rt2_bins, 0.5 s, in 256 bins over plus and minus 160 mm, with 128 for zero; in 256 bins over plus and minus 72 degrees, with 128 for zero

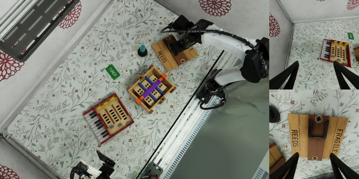R 268 -352 86, 16 -6 -99, -36 -93 0, 78. L 270 330 227, 76 -7 -64, -10 -100 -1, 89. Camera 219 106 985, 11 -15 -98, -81 -59 0

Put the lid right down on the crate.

0 128 125 118 128 128 126 38 128 128 128 128 128 128 10
